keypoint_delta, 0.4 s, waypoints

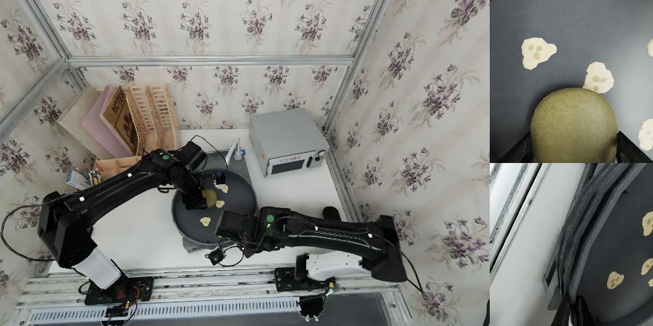R -1 684 255, -24 91 34, -53 -41 74, 5. L -131 687 390, 30 95 10, 23 3 -97, 68. Camera 844, 2 78 62, 100 -2 0

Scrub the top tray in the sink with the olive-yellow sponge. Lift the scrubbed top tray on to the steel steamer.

R500500500497498504502502497 L518511445483500522500509443
